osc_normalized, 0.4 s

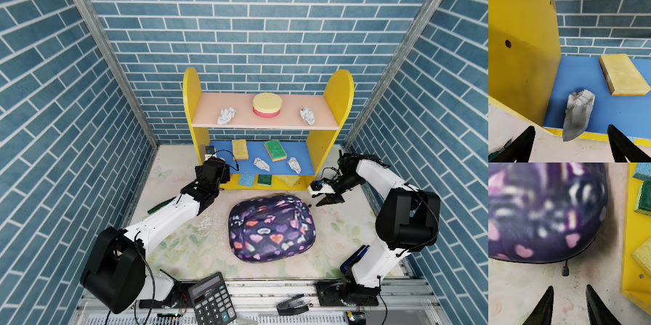R 310 -250 110, -10 55 -83, 99 15 -2, 37. L 417 175 201, 89 8 -45, 8 -100 -1, 83. Camera -57 61 798, 64 -1 -77, -1 -100 1

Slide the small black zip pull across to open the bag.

[-0.047, 0.017, -0.110, 0.081, 0.002, -0.103, 0.22, 0.080, -0.044, -0.047, -0.006, 0.154, -0.151, -0.77]
